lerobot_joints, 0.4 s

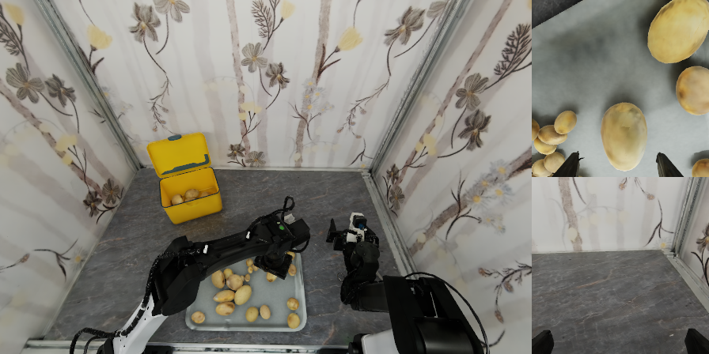R joints -2 87 12 67 4 0, 366 -327 131, 98 -10 -15, -10 -100 1, 95. L joints -58 133 114 -72 2 -35, 237 -74 51, -2 2 -100, -41 -91 -1, 56. Camera -44 -50 803, 68 0 -73, 1 -100 1
{"right_j1.pos": -2.0, "right_j2.pos": 87.3, "right_j3.pos": 12.0, "right_j4.pos": 67.1, "right_j5.pos": 3.7, "right_j6.pos": -0.1, "right_grip.pos": 100, "left_j1.pos": -57.6, "left_j2.pos": 132.9, "left_j3.pos": 113.9, "left_j4.pos": -72.3, "left_j5.pos": 1.8, "left_j6.pos": -34.9, "left_grip.pos": 59}

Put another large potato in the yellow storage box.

{"right_j1.pos": -2.0, "right_j2.pos": 87.3, "right_j3.pos": 12.0, "right_j4.pos": 67.1, "right_j5.pos": 3.7, "right_j6.pos": -0.1, "right_grip.pos": 100, "left_j1.pos": -57.6, "left_j2.pos": 134.1, "left_j3.pos": 110.6, "left_j4.pos": -67.1, "left_j5.pos": 2.0, "left_j6.pos": -35.2, "left_grip.pos": 59}
